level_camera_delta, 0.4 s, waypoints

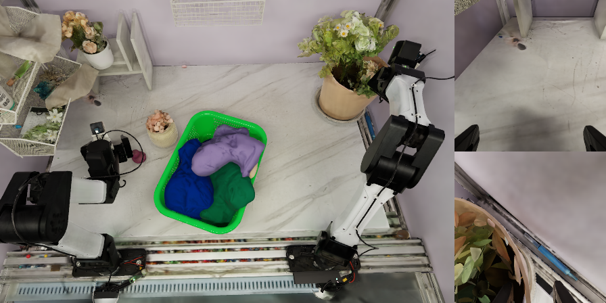R 507 689 593, 42 76 50, 68 10 -73, 37. L -394 782 455, -34 39 85, 94 12 32, 91. Camera 859, 0 88 47, 100 0 0

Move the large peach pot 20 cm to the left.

R505505514502497499499
